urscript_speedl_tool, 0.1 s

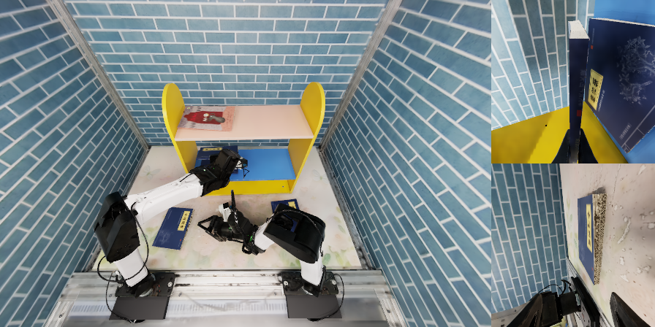R -165 715 244, -94 28 18, 27 96 -6, 66. L -117 556 492, -20 40 89, 2 91 -41, 7. Camera 801, 1 77 64, 100 -1 0

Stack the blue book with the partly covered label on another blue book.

speedl(in_tool([0.005, -0.025, 0.004, 0.07, 0.02, -0.01]), a=5) # right
rq_move(70) # right
speedl(in_tool([0.005, 0.042, 0.044, 0.00, 0.00, 0.00]), a=5) # left
rq_move(196) # left
